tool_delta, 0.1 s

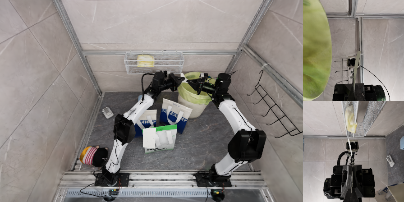R 226 497 583, -85 4 52, 4 100 -1, 0. L 196 499 610, 91 -4 40, -5 -100 1, 0. Camera 887, 0 76 65, 100 1 0

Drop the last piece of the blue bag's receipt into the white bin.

R503497501501502500499 L499501501500499501540
